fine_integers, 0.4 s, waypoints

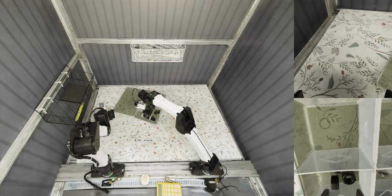R 381 54 61, 11 10 -99, 91 -41 6, 30. L 389 394 81, 85 33 -42, 33 -94 -9, 94. Camera -129 71 877, 63 -1 -77, -2 -100 0
38074,5413,6058,-26073,-16888,-2346,3046,38938,39353,8061,-24256,-3365,-15294,9400

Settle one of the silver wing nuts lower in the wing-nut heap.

39347,4433,14479,-28512,-11845,-4626,8814,38961,39322,8069,-24254,-3358,-15297,9400
